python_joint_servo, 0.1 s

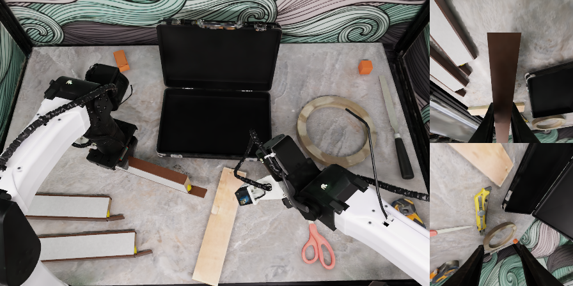R joints 40 79 56 -42 22 -77, 282 -146 141, 56 -3 -83, 77 39 51, 55. L joints -14 102 85 -73 7 -83, 310 202 130, -3 -12 -99, 93 -37 2, 22. Camera -1 7 840, 45 0 -89, 0 -100 0
right.servo_j([0.702, 1.383, 0.982, -0.729, 0.380, -1.340])
right.gripper.move(0.055)
left.servo_j([-0.248, 1.782, 1.480, -1.271, 0.126, -1.444])
left.gripper.move(0.022)

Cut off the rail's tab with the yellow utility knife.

right.servo_j([0.598, 1.582, 1.164, -0.964, 0.259, -1.324])
left.servo_j([-0.375, 1.802, 1.487, -1.248, 0.120, -1.565])
left.gripper.move(0.000)
